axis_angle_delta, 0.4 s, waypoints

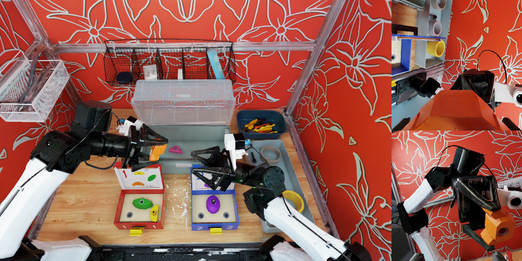R 166 -54 396, 5 93 37, 97 6 -26, 55. L 210 51 384, 16 -87 -46, 19 -43 88, 79. Camera -132 -56 877, 64 1 -76, 0 -100 -1

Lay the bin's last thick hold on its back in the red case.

right position: 0.0 0.0 0.0; rotation: 0.12 0.12 0.99 0.1; gripper: 5.6
left position: -2.4 -2.2 3.0; rotation: -0.99 0.12 -0.01 15.3; gripper: 6.8
